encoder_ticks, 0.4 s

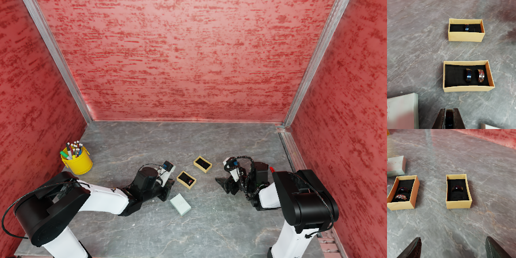R joints 5 102 26 45 -40 -18, 356 -168 61, 60 69 -41, 75 -66 -1, 63. L joints -37 97 32 30 1 0, 322 53 55, 64 -51 -58, -62 -79 0, 7. Camera -117 -52 815, 71 1 -71, 2 -100 0
2104,3205,2348,2558,1596,1838,63,1624,3148,2417,2385,2055,2042,7

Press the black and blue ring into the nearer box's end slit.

2104,3205,2348,2558,1596,1838,64,1608,3207,2602,2270,2047,2041,3
